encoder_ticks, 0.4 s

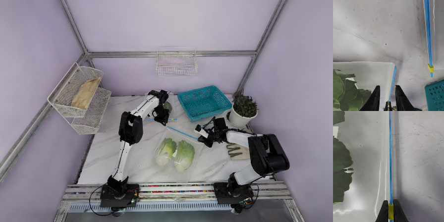R joints 9 87 38 -14 -30 -46, 292 -168 38, 29 55 -78, 88 -47 0, 6. L joints -26 134 123 -78 15 -91, 395 60 88, -10 -24 -96, 90 -43 2, 21. Camera -162 52 874, 65 0 -76, -1 -100 -1
2151,3039,2476,1888,1710,1523,6,1749,3569,3451,1164,2220,1007,21

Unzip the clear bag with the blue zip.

2146,3032,2474,1844,1699,1481,0,1745,3571,3424,1179,2228,997,21
